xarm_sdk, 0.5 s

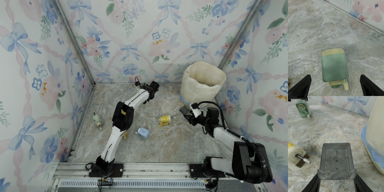R 339 -240 109, 71 49 -51, 57 -82 2, 53. L 516 117 102, 56 44 -70, 61 -79 -1, 80. Camera -123 75 882, 63 0 -78, 0 -100 0
right.set_servo_cartesian([339.1, -239.7, 108.6, 177.7, -59.6, 37.0])
right.set_gripper_position(487)
left.set_servo_cartesian([515.7, 117.2, 101.9, -179.5, -45.6, 37.5])
left.set_gripper_position(737)

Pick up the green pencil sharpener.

right.set_servo_cartesian([333.8, -226.1, 33.2, 180.3, -59.6, 33.9])
right.set_gripper_position(354)
left.set_servo_cartesian([527.7, 127.5, 62.3, -178.6, -45.1, 36.7])
left.set_gripper_position(739)
